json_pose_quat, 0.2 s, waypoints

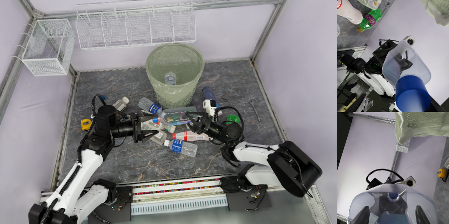R 242 -59 257, 48 84 25, 25 15 -96, 57. L 212 70 269, 17 -96 -23, 61 -8 79, 62. Camera -110 32 940, 48 -2 -87, -9 -100 -2
{"right": {"position": [0.242, -0.059, 0.257], "rotation": [0.748, -0.601, 0.114, -0.257], "gripper": 0.057}, "left": {"position": [0.212, 0.070, 0.269], "rotation": [0.606, 0.721, 0.306, -0.137], "gripper": 0.062}}

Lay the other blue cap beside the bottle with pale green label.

{"right": {"position": [0.235, -0.060, 0.257], "rotation": [0.768, -0.590, 0.104, -0.226], "gripper": 0.016}, "left": {"position": [0.210, 0.070, 0.276], "rotation": [0.628, 0.714, 0.274, -0.142]}}
